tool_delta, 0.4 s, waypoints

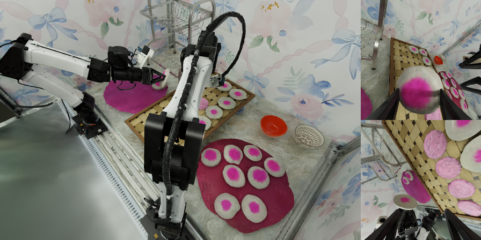R 23 430 503, -21 80 56, 2 58 -82, 78. L -82 463 600, 94 27 21, 33 -53 -78, 65. Camera 672, 0 79 62, 100 0 0

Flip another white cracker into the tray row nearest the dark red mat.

R449465477497448539501 L527559490463521445489
